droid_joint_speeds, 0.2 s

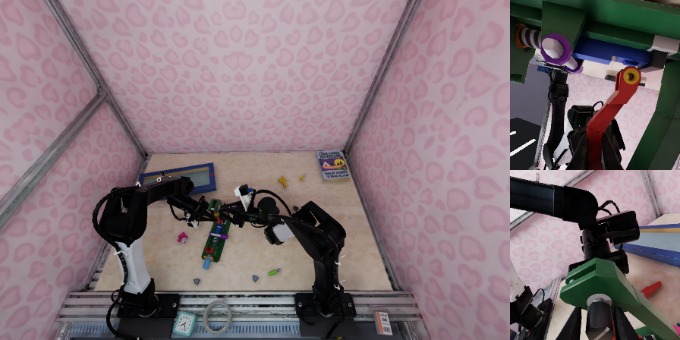R joints 36 110 39 71 -41 31, 295 53 159, 21 98 0, 84 -18 -52, 31. L joints -11 116 75 -64 65 -87, 290 96 103, -29 -87 -41, 95 -20 -23, 12. Camera -114 -80 884, 64 1 -77, 0 -100 -2

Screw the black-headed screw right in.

[0.00, 0.01, 0.00, 0.02, -0.01, -2.01, 0.68, 0.00, 0.00, 0.00, 0.00, 0.00, 0.00, 1.00]
